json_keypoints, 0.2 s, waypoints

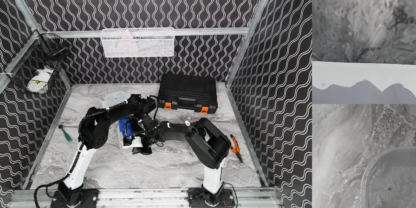R 200 49 58, -18 66 -73, 97 25 -1, 6. L 332 56 32, -3 22 -97, -96 -27 -3, 50. Camera -156 -72 869, 64 1 -77, -1 -100 -2
{"right": {"points": [221.1, -30.4, 145.6, 187.3, 45.5, 58.0, 212.3, 51.8, 57.7]}, "left": {"points": [336.6, 28.8, 149.1, 298.9, 46.0, 31.2, 366.0, 65.2, 33.2]}}

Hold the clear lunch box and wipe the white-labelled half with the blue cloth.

{"right": {"points": [220.0, -29.7, 146.9, 188.7, 45.2, 58.0, 208.1, 50.1, 57.5]}, "left": {"points": [335.6, 68.8, 148.6, 309.5, 91.8, 32.6, 340.1, 101.1, 32.0]}}
